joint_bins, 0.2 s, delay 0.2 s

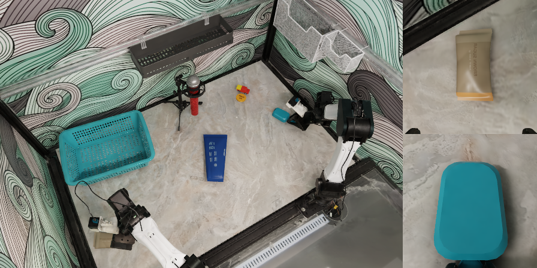R joints -35 108 50 -7 -36 -50, 361 -439 14, 62 28 -73, 40 -92 -1, 18. L joints 14 67 47 -49 -21 -42, 229 424 126, 24 42 -87, 87 -50 -1, 79. Camera -146 305 1189, 46 -25 -85, -49 -87 -1

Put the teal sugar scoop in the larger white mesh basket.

138 104 140 107 136 144 13 128 128 128 128 128 128 222
